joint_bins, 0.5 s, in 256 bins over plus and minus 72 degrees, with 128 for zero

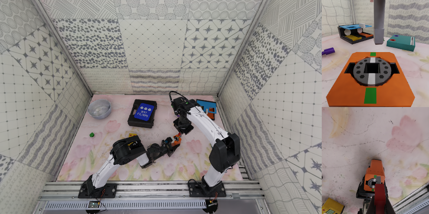R joints 26 98 91 -83 1 77, 276 -173 162, 0 -1 -100, -78 -63 1, 11. L joints -60 136 50 81 -1 0, 264 -152 37, 51 -85 -9, -86 -51 2, 38. Camera -106 -40 878, 63 -1 -78, -1 -100 1

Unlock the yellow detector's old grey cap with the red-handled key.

132 129 127 130 128 138 0 128 128 128 128 128 128 72
